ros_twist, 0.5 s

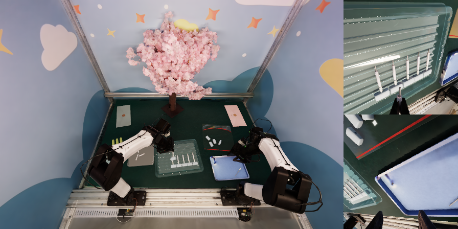R 194 -288 96, 7 41 -91, -51 -77 -38, 46. L 238 62 96, 0 -50 -87, 7 -86 50, 4. Camera -128 66 883, 63 0 -77, 0 -100 0

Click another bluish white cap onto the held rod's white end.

right_twist: {linear: {x: -0.034, y: -0.102, z: -0.062}, angular: {x: -0.64, y: 0.05, z: -0.30}}
right_gripper: {position: 0.047}
left_twist: {linear: {x: -0.024, y: 0.021, z: -0.048}, angular: {x: 0.66, y: 0.01, z: 0.05}}
left_gripper: {position: 0.001}
